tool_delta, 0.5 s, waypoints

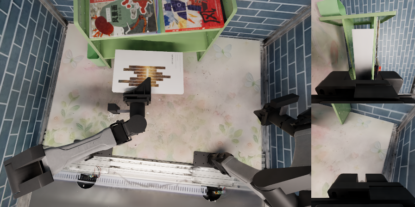R 484 690 59, -19 78 60, 96 1 29, 0. L -24 544 170, -2 5 100, 6 -100 5, 23. Camera 756, 0 99 15, 100 0 0

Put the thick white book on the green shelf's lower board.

R501500500500500500500 L522501502500509496477
